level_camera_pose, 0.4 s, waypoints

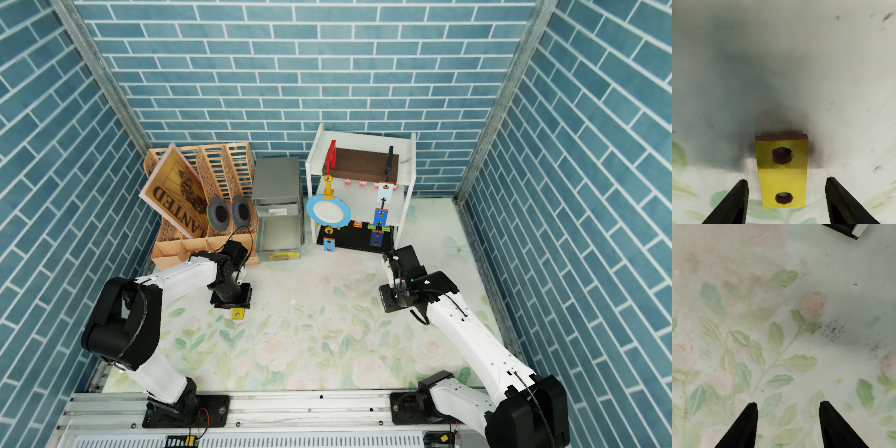R 156 758 373, -11 91 40, 97 0 26, 45. L -291 870 396, 1 100 2, 100 -1 -1, 55. Camera 894, 0 77 64, 100 -1 0
R539689343489591540597500526045 L427718349501600502600499499055

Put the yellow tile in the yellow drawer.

R539689343489591540597500526044 L427720348500600501600500499054
